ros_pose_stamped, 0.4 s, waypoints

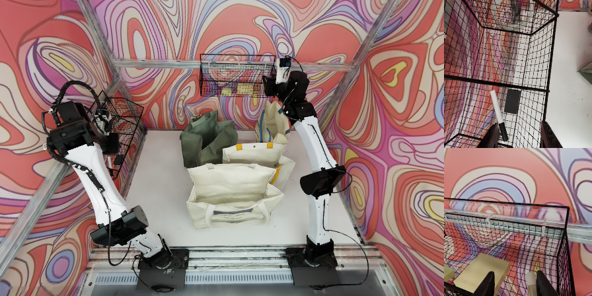R 609 -138 468, 95 30 -2, 30 -95 -4, 42. L 304 464 375, 55 19 -81, 14 -98 -14, 39. Camera -119 80 886, 63 -2 -78, -1 -100 1
right_pose: {position: {x: 0.6087, y: -0.1376, z: 0.4675}, orientation: {x: -0.708, y: -0.095, z: -0.689, w: 0.123}}
right_gripper: {position: 0.0416}
left_pose: {position: {x: 0.3042, y: 0.4642, z: 0.3751}, orientation: {x: -0.951, y: -0.047, z: -0.295, w: 0.086}}
left_gripper: {position: 0.0390}

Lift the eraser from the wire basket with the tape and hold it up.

right_pose: {position: {x: 0.5544, y: -0.1028, z: 0.4923}, orientation: {x: -0.697, y: -0.072, z: -0.700, w: 0.138}}
right_gripper: {position: 0.0423}
left_pose: {position: {x: 0.3055, y: 0.4710, z: 0.3464}, orientation: {x: -0.971, y: 0.019, z: -0.207, w: 0.119}}
